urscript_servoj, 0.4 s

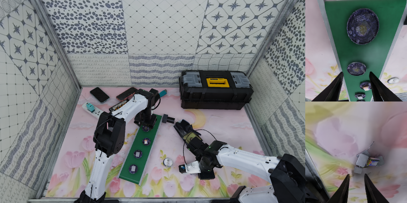R joints 40 79 38 -50 2 -52, 147 -178 29, -1 -2 -100, 100 4 -1, 30. L joints -30 131 113 -75 -2 -9, 383 94 66, -3 3 -100, -34 -94 -1, 56. Camera -111 59 887, 64 0 -77, 0 -100 0
servoj([0.7027, 1.3793, 0.6705, -0.8694, 0.0286, -0.9063]) # right
rq_move(167) # right
servoj([-0.5194, 2.2788, 1.9769, -1.3039, -0.0283, -0.1567]) # left
rq_move(92) # left

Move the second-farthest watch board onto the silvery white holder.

servoj([0.7045, 1.4101, 0.6371, -0.7896, 0.0216, -0.9057]) # right
rq_move(168) # right
servoj([-0.5187, 2.2838, 1.9352, -1.2327, -0.0292, -0.1557]) # left
rq_move(90) # left
